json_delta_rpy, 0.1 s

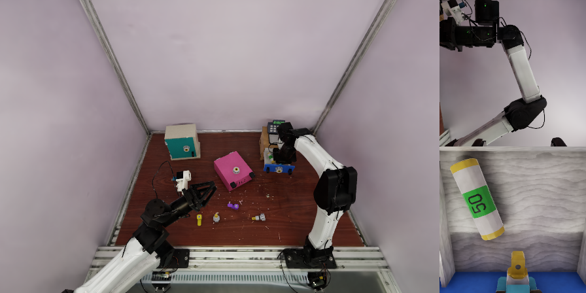R 403 -238 129, 18 -2 -98, -10 -99 0, 15. L 169 96 316, 50 -85 17, -18 9 98, 46. Camera -112 59 873, 64 1 -77, 0 -100 -2

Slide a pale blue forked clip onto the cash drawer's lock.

{"right": {"position": {"x": 1.6, "y": 0.3, "z": 4.2}, "rotation": {"roll": 0.0, "pitch": -0.7, "yaw": 0.0}, "grip": 0.00}, "left": {"grip": 0.49}}
